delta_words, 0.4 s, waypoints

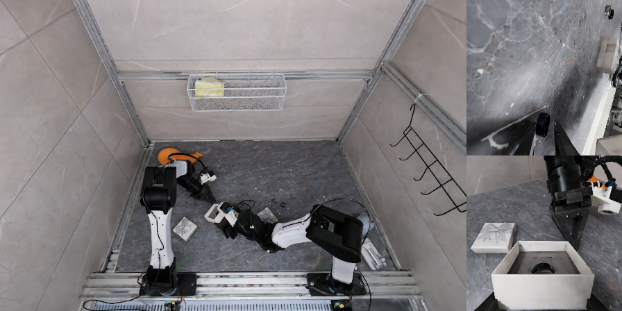R -49 818 352, -75 43 51, 56 -1 83, 68. L -105 880 466, 71 66 -25, 56 -74 -38, 20. Camera 901, 0 76 64, 100 0 0

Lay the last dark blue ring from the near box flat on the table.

R tipnear 1 close 3 L left 32 up 38 away 12 tipaway 3 tipleft 5 close 1
